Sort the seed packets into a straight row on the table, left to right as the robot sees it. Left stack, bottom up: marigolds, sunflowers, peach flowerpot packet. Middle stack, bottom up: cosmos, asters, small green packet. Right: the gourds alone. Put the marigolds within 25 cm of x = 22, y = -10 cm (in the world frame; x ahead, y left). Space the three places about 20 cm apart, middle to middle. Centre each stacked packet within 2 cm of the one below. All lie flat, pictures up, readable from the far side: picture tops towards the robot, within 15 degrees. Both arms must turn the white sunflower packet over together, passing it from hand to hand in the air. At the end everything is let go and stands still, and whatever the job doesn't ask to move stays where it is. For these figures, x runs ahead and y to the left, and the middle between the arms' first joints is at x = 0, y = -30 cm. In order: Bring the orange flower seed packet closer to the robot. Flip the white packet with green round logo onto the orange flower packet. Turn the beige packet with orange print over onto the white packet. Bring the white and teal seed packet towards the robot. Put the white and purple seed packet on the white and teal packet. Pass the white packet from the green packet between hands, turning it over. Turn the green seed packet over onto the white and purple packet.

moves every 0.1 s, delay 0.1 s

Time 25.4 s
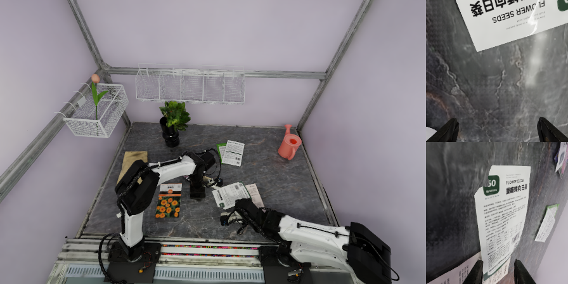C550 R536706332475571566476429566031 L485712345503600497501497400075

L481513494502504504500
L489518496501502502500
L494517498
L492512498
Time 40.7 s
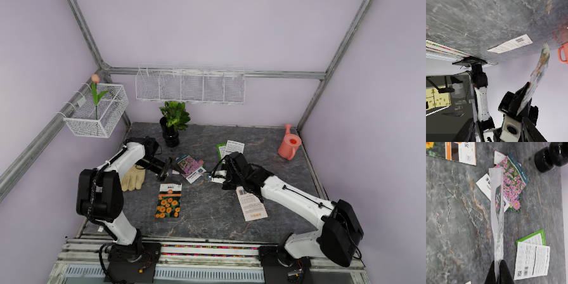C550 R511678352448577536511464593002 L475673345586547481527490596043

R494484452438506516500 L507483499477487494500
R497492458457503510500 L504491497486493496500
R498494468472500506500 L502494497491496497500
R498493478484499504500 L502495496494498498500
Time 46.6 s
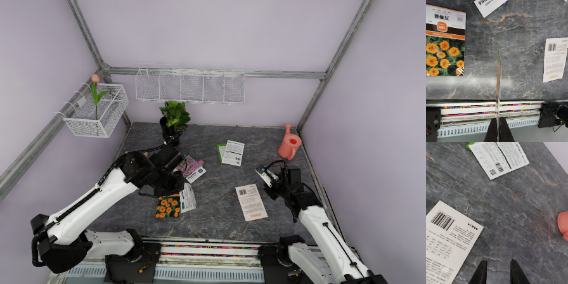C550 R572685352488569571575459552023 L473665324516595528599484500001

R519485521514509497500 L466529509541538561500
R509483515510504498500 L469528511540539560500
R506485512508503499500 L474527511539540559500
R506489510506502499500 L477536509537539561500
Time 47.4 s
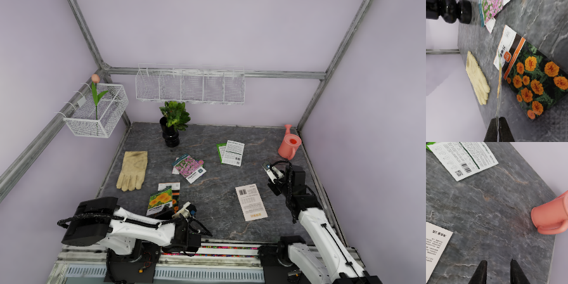C550 R576682357495561579577452541023 L455697321470542586514591460001

L510502506514513505500
L510493506510508496500
L508493505508506496500
L505493504506505498500
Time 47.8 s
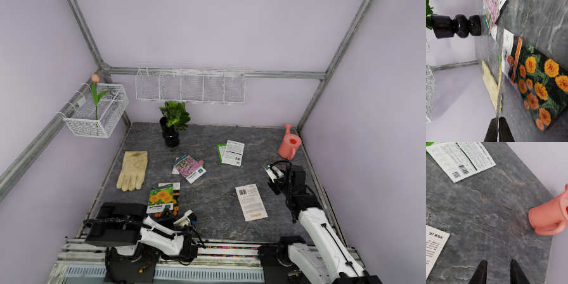C550 R577681357495560580577451541023 L456699322474534591506594467001

L504494503506505499500
L503495502505504500500
L501497501503503500500
L500498501
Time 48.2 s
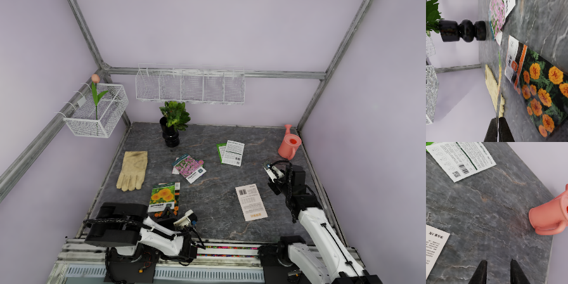C550 R577682357496560580577451541023 L458698323479530593507595471001

hold
hold
hold
hold
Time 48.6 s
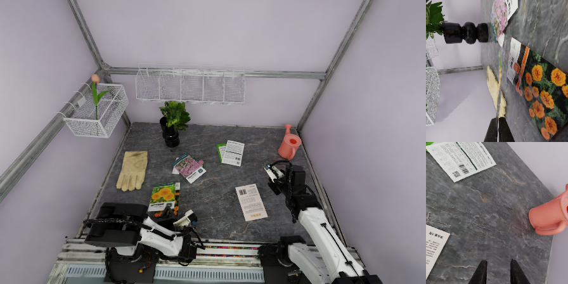C550 R577682357495560580577451541023 L457698323480529593506596471001

L501509499501507501500
L503518499503515502500
L505522499503515501500
L510520500502512498500
L513517499496507495500
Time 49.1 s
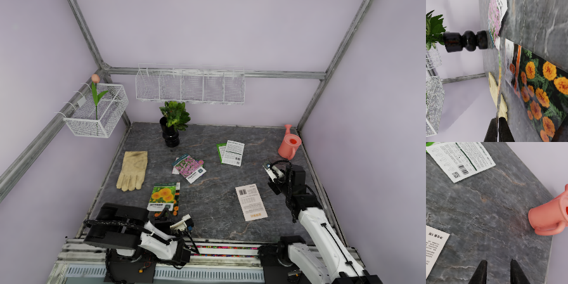C550 R577681357495560580577451541023 L456703323491527596499596473001

L511517497490504495500
L509521496475502495514
L507527494462500494506
L506533494455501496510
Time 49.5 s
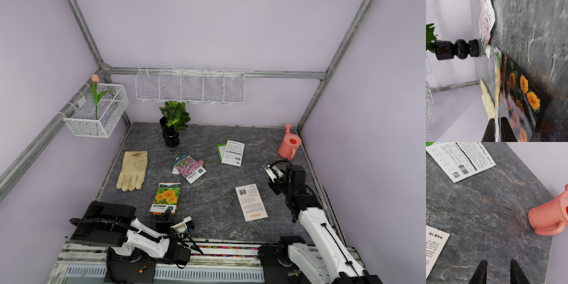C550 R577681357495560580577451541023 L457706323493542591506591459009

L510538493454505499505
L512532491466508502510
L514523490478510501505
L516513491487509499500
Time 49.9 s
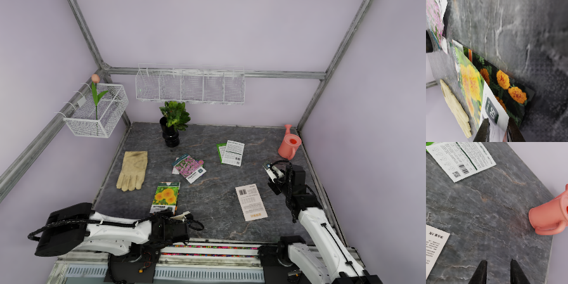C550 R577681357496560580577451541023 L455714322491570571504572430017

L513508494492506497500
L512505497495503495500
L512503498497502495500
L509502499498501495500
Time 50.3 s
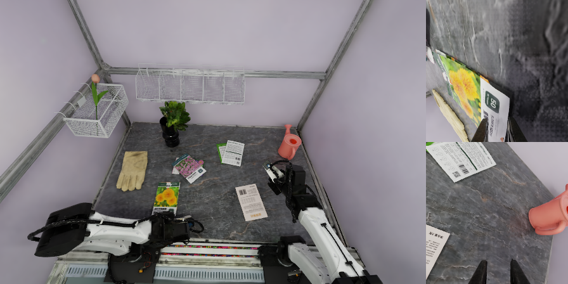C550 R577681357496560580577451541023 L457715320494573568501568427017

L506501500499500497500
L503500500
hold
hold
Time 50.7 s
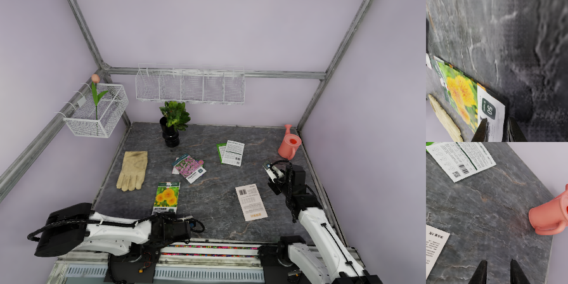C550 R577681357496560580577451541023 L459716320496574567502567426017

hold
R486506499488504505500 L500498494
R473512497476508510500 L501498486
R453525489461517510500 L498485483499497502500
R444543475449527506500 L494472483499495503500
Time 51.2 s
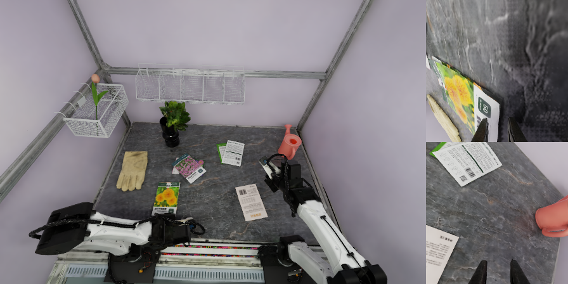C550 R568681359492572569581464546023 L459716317497575567501567425017

R446554457448536492506 L479466497494483505500
R457555444452542479506 L463468507488474507500
R471547437469543464500 L455475515483467505500
R481539437482541453500 L459480513480469500500
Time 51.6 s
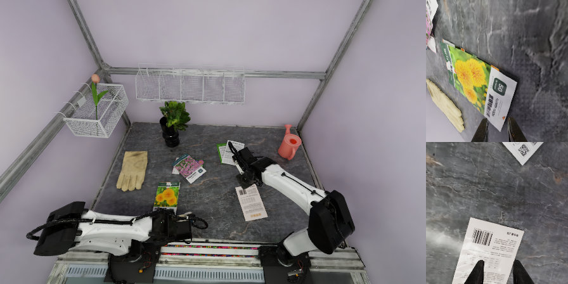C550 R542698351513596525589477539029 L454705320481579558521561424017

R494529446496532452500 L471485512481473491500
R505520457505524455500 L481486513483474483500
R519505473508517468500 L489486519490475475500
R524493486507511478500 L495484526496476469500
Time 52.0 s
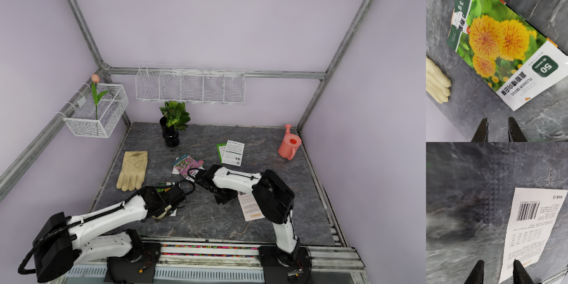C550 R532709337554583513581445521029 L443700328476591534562541433017

R524488494505507486500 L497479540509477463500
R520489496502503489500 L499473554520478460500
R518492496500501490500 L496464566535482462500
R516493496499501491500 L494457573545485466500
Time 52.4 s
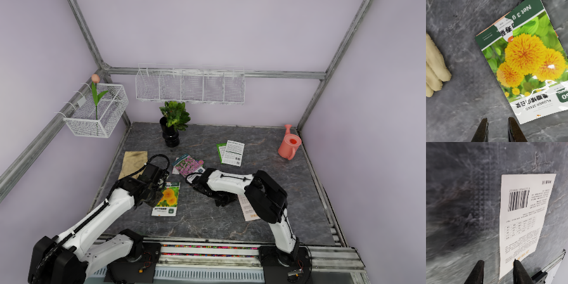C550 R534708337558581514579441515029 L438695340494590542589524461017

R514494496499500492500 L494458565546491475500
R511496496499500494500 L495459558544494482500
R508498497498500496500 L502466543532499489500
R505500498498500497500 L505472529522501493500
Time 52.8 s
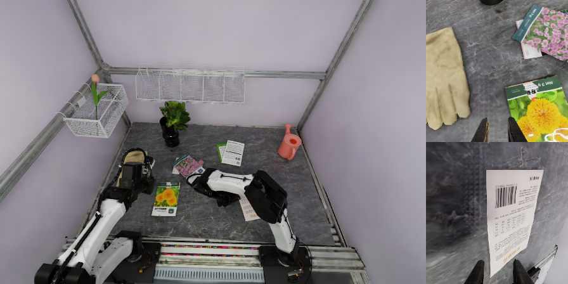C550 R537706336562577514576436515029 L433688355503569572597516480017

R503502498 L507477519514502495500
R502503499 L505485512509501497500
R501503499 L504489507507501497500
R500503499 L503492506505501498500
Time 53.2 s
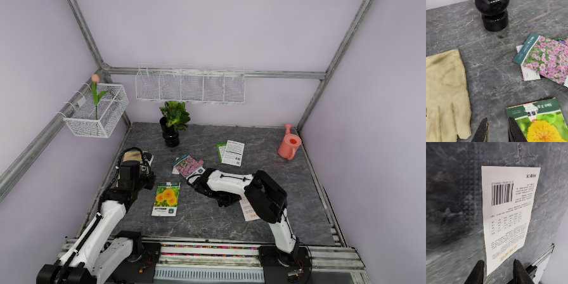C550 R537706335563576513575435515029 L435684359506562578597515481017

R500502500 L503494504504501498500
L501496503
L500498501
hold
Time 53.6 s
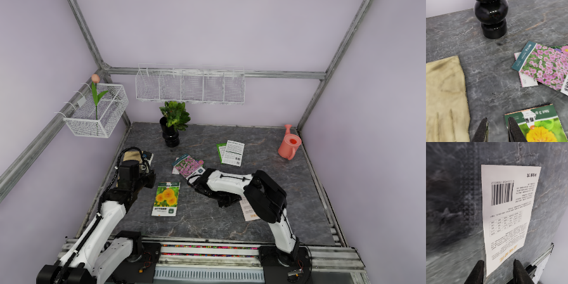C550 R538706335564576513574435515029 L435682360508559580597514480017

hold
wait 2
R503512500
R507523501
R508528501500501501500
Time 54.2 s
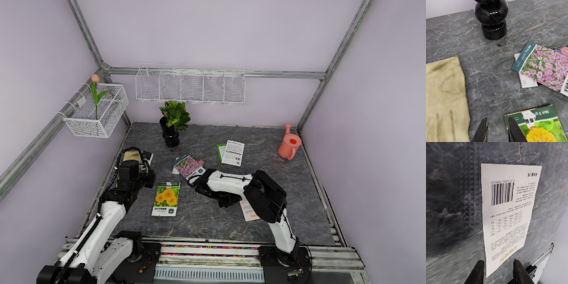C550 R539709335565575512574434516029 L435682360508559580597514480017

R504527504501501503500
R498520505503500504500
R496514505503499504500
R495508505502499503500
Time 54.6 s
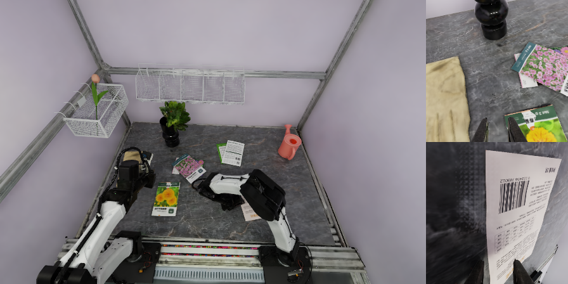C550 R542715335565575511574434516029 L435682360508559580597514480017

R495505504502499503500
R496505504502500503500
R496505504502500503500
R502505505502500503500
R507505507502500503500
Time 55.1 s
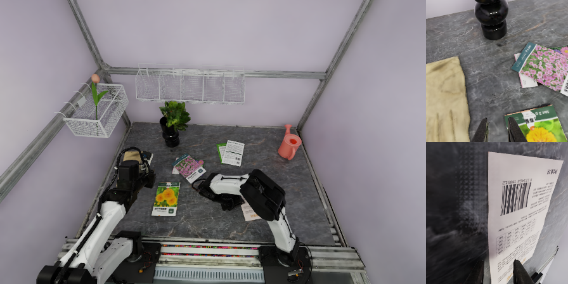C550 R543715335566575512573433516029 L435682360508559580597514480017

R511505507502500504500
R512505507501501505500
R504507506501501505495
R495509504501501505495
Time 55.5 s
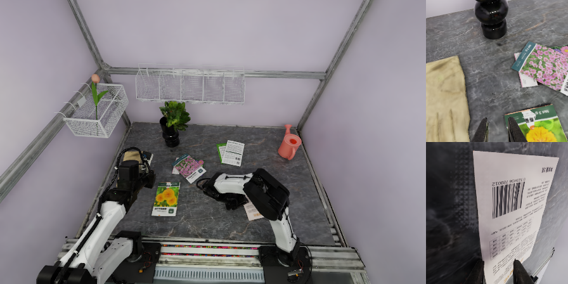C550 R548715336566574512572433516026 L435683359508560580597514480017

R488511502502500505490
R486512500501500505490
R486512500501500504490
R488510499501501504492
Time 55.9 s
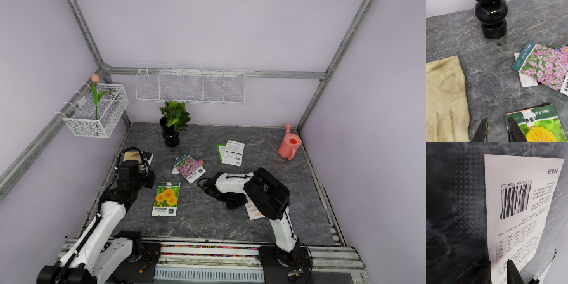C550 R547717337566574512573433516011 L435683359508560580597514480017

R489507499501501504494
R490504500501502504495
R493488500502502502495
R497473501502501499500
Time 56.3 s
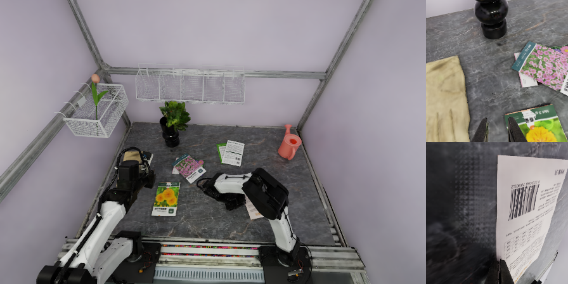C550 R547717337565575512573434516002 L435683359508560580597514480017

R504459502502501496500
R513448503503501494500
R523445505504500493500
R529446507504500493505
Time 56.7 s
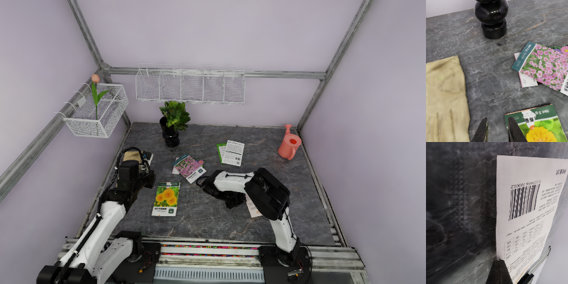C550 R549707338569572512570430514001 L435683359508560580597514480017

R523460506503500495500
R514473503502499496500
R505483500501498497500
R502486500
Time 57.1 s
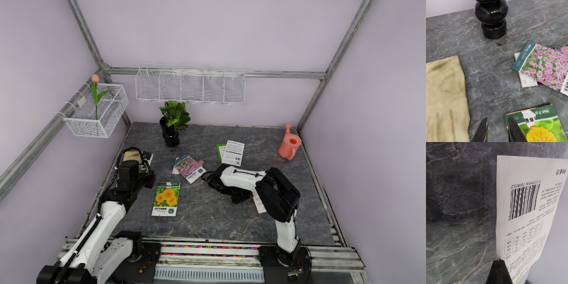C550 R554702339571569512568428513001 L435683359508560580597514480017

R501487500
R501488500
R500489501
R499491501
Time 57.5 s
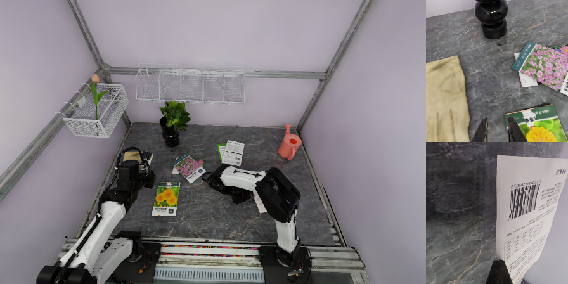C550 R555700338572568513567427513001 L435683359508560580597514480017

R498494501
R499498500
R499500500
hold
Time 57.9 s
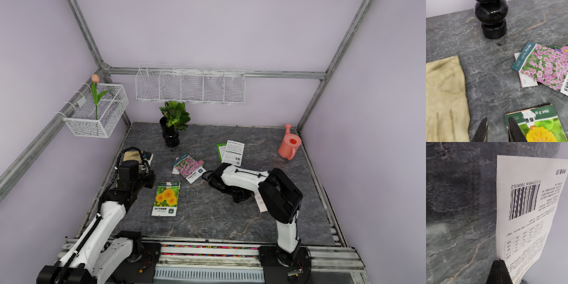C550 R555698339572568514567427513001 L435683359508560580597514480017

hold
R482490504506503511500
R465479507512505521500
R443467510518510538500
R431463509520513549500
R422466508518515559500
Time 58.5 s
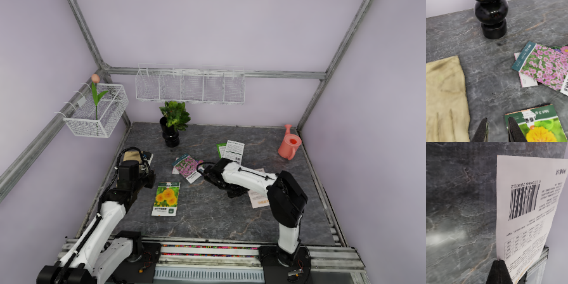C550 R542688342552582524585447499001 L435683359508560580597514480017

R414472509515515565500
R406478509512512572500
R399479510510508577500
R399482508507502576500
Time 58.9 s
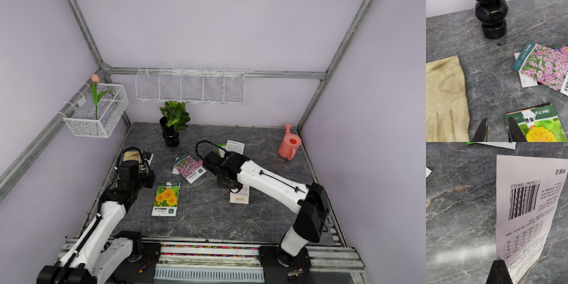C550 R522680343500593537598507482001 L435683359508560580597514480017

R398480509505497575500
R398477510504492571500
R402472509504488569500
R408467508505484565500
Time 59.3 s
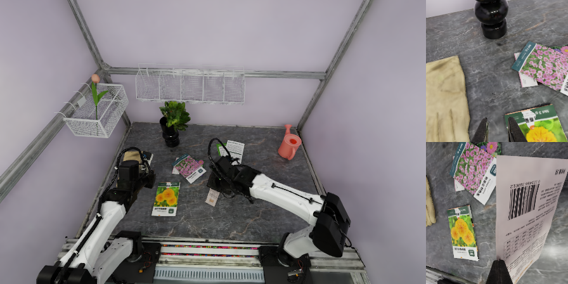C550 R498683343444574538574565484001 L435683359508560580597514480017

R414463505506482563500
R417466502505477559500
R422472498505474557500
R422480490503468554500
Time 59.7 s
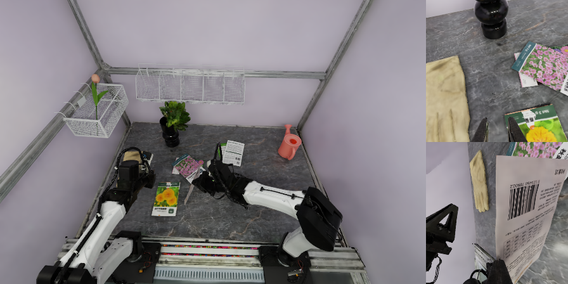C550 R479684345417547530547588490000 L435683359508560580597514480017

R423485482503463553500
R433493475501464545500
R443496471499465537500
R464483474503473529500
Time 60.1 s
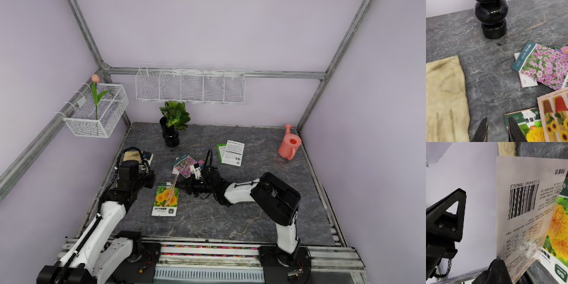C550 R460694344402520507520598490000 L435683359508560580597514480017

R484470478505482522500
R495464485508488518500
R498471491508492514500
R499479493507494511500
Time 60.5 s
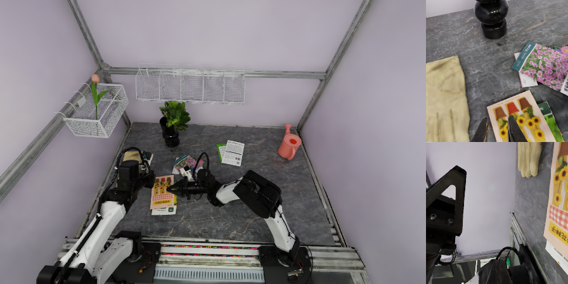C550 R455691340400509496509599491000 L435683359508560580597514480017

R500484494506495509500
R500486496505496508500
R500490498504497506500
R500493499503499505500
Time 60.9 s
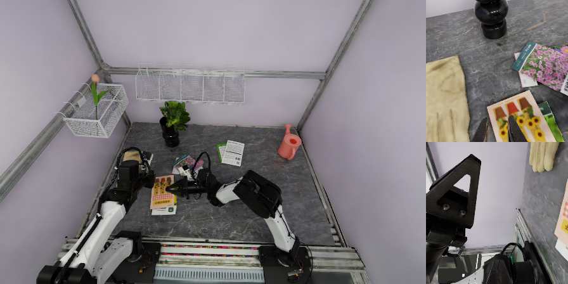C550 R455687338400503491503600495000 L435683359508560580597514480017

R500497501502500503500
hold
R500501502
hold
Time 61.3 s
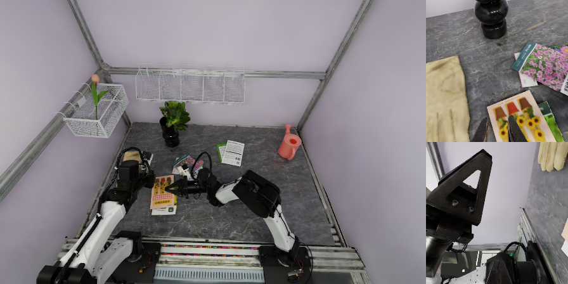C550 R455686338400501491501600497000 L435683359508560580597514480017

hold
R500502501
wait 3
R500509504495503492490 L496515496487500497500
R500516509491506485500 L491530492475500493500
R500524514485510475500 L486546483457502482511
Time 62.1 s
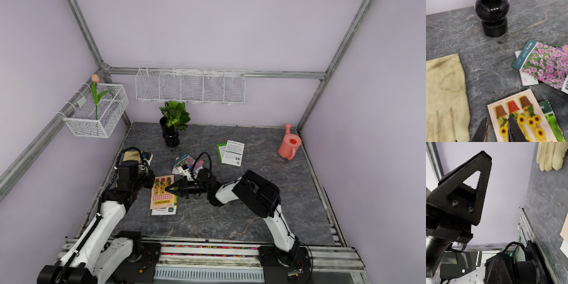C550 R455691339401509492509599490000 L431687359507569572598508482019

R501523518482514468500 L487557474445504472511
R502518518483515464500 L494554465443503457511
R504518517483515462500 L505547458446501445505
R507526512484514458500 L515526461460496445500
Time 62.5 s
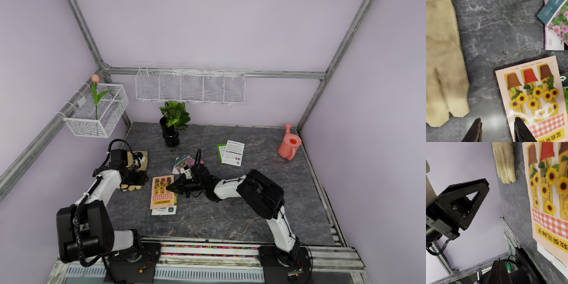C550 R453695346407537502534589471000 L421706353533591524594466497032

R511535508483513455500 L521511469471492450500
R515541506484511453500 L525496479484495465500
R519550504484510451500 L522489488492498478500
R525557500485508454500 L518488494497501486500
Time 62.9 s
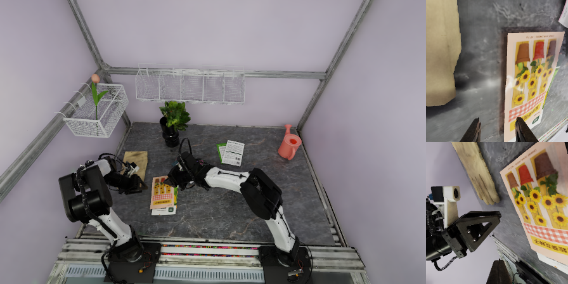C550 R449698353424565506557569455000 L424709348557581512580442511032

R529554495486506458500 L514490496497501490500
R530540489490503469500 L511492497497501492500
R526525488493501479500 L510493496497500493500
R522515487496500487500 L509496496497500494500
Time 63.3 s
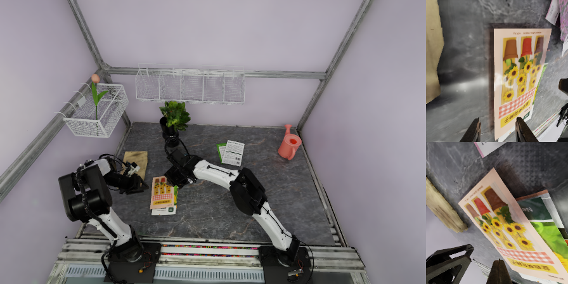C550 R454707353443582501569549446000 L426707348561578512578438511032

R514508490498499492500 L507498496497500496500
R509505492499499494500 L504499497498501498500
R508504492499499495500 L502500499
R507503493499499496500
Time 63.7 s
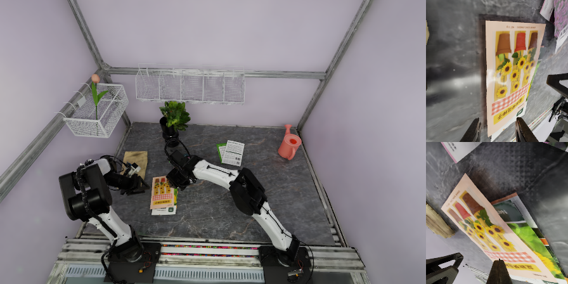C550 R456709351447585500571545446000 L427707347564577510576436513032

R504501496
R503499499
R502499500
R501498500
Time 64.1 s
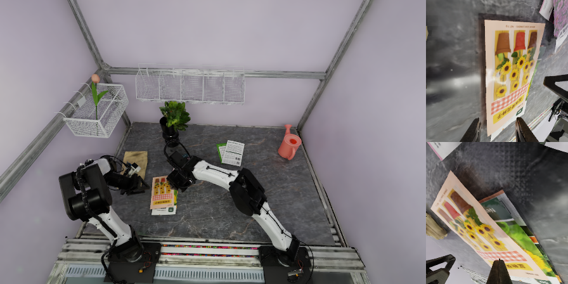C550 R457709350448586499573543446000 L427707347563577510576436513032

R500498501
R500497501
R499496501
R499496501
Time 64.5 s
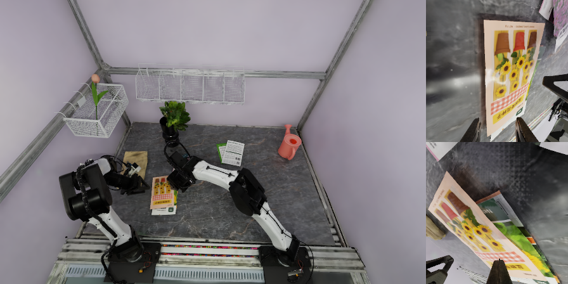C550 R457710350449586499573542446000 L427707347563577510576436512032

R499496501
R499496501
R499497501
R499497501
R499497501
R499496501
R499497501
R499497501
R499497501
R500498501
hold
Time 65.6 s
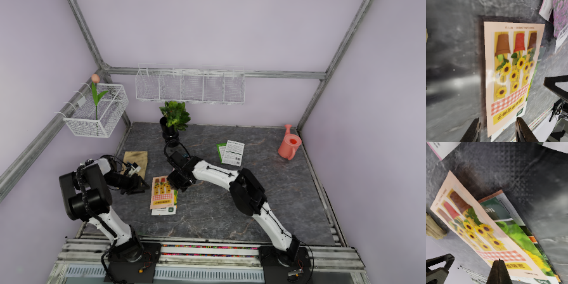C550 R457709350448586499572543446000 L427707347563577510576436512032

hold
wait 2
R498508501500500500505 L504506501498500513508
R496516503 L509512502495501525508
R497521503 L513517503494501537514
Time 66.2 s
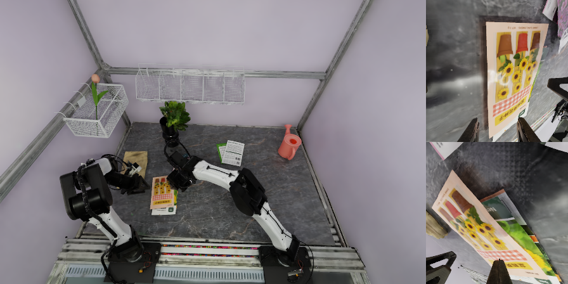C550 R456709351447585500572545447000 L430709347553585505584447509041

R498526502 L509518503494498544510
R501532500 L499520504496494535506
R502534500498500497500 L492520504498491525500
R502530500498500497500 L486519503500490515500
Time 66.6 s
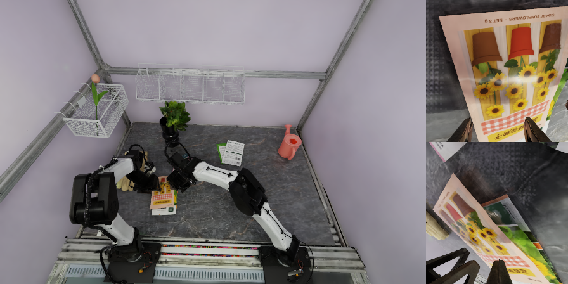C550 R456711351446584501571546447000 L435714348525597501597475508048

R501526500498500497500 L490518501500492509500
R502526500498500497500 L494513500500495505500
R503526499498500496500 L497509499500497503500
R503526498497500496500 L497505499500498502500
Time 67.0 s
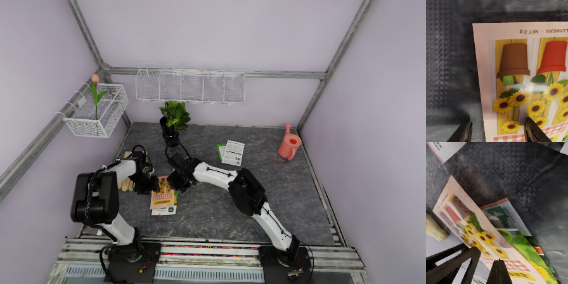C550 R456712351445584501571547448000 L433717348520598502597480511048

R503524499497500496500 L498505498
R503522499498500497500 L502505498
R502514500 L506505499
R501509500 L509505499
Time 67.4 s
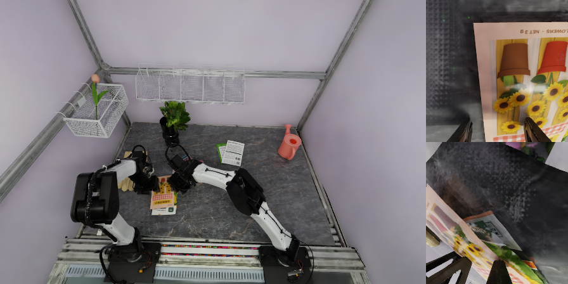C550 R456716351447585500572545447000 L433717348519598501597481512048

R501509500 L512505500
R501508500 L514505500
R501508500 L516505501
R501508500 L515506501500500496500
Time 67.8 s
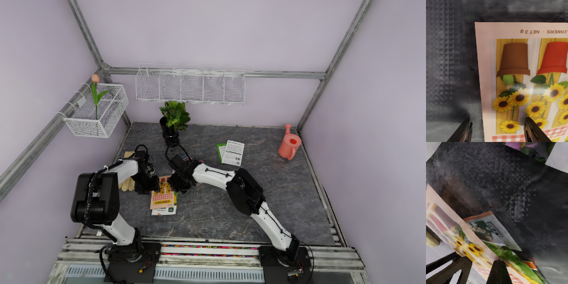C550 R456716351447585500572545447000 L434717348515599502598485513048

R501508500 L514506500500500496500
R501508500 L512505500500500496500
R501508500 L511503499500500496500
R501508500 L511499499500501496500
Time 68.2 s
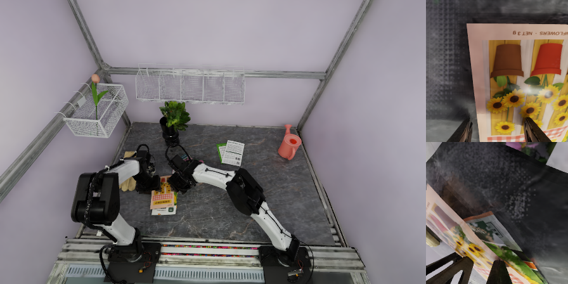C550 R456716351447585500572545447000 L435717349515599502598485514048

R501508500 L511495499500501496500
R501508500 L510491499500501496500
R501508500 L510488500501500496500
R502508499 L505487500502500491500
